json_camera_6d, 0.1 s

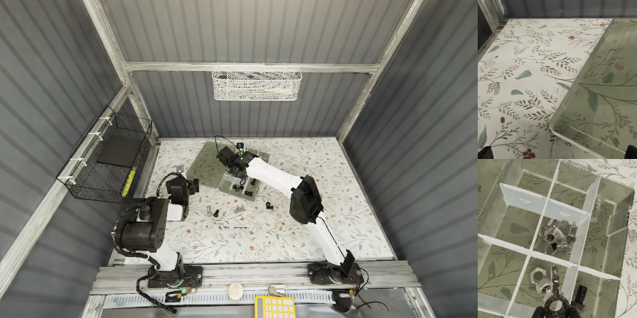R 24 43 935, 16 0 99, 99 -6 -16, 18. L -268 101 947, -20 -42 88, 98 -8 19, 94. Camera 877, 0 -64 -77
{"right": {"position": [0.024, 0.043, 0.935], "rotation": [-0.063, -0.998, 0.007, 0.986, -0.064, -0.155], "gripper": 0.018}, "left": {"position": [-0.268, 0.101, 0.947], "rotation": [0.007, -0.903, -0.429, 0.979, -0.082, 0.187], "gripper": 0.094}}

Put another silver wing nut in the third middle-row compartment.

{"right": {"position": [0.037, 0.019, 0.952], "rotation": [-0.062, -0.998, 0.026, 0.985, -0.066, -0.159], "gripper": 0.000}, "left": {"position": [-0.268, 0.101, 0.947], "rotation": [0.006, -0.903, -0.430, 0.979, -0.083, 0.188], "gripper": 0.094}}
